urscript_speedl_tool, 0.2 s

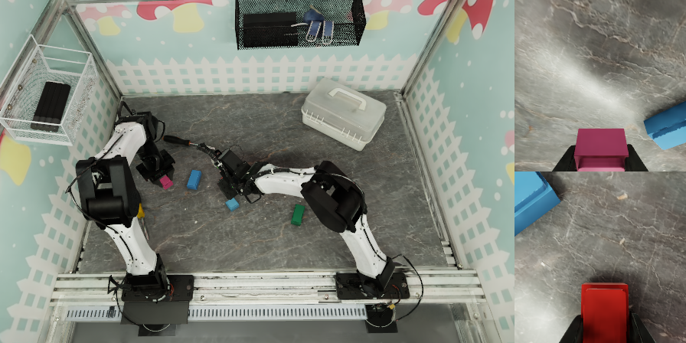R -113 927 493, -38 84 39, 75 3 67, 31. L -313 880 481, 9 99 -12, 76 1 65, 30. Camera 948, -2 86 50, 100 2 0

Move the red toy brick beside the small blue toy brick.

speedl(in_tool([0.000, 0.000, 0.000, -0.02, -0.01, -0.01]), a=5) # right
rq_move(255) # right
speedl(in_tool([0.002, 0.000, 0.000, 0.00, 0.00, 0.00]), a=5) # left
rq_move(255) # left
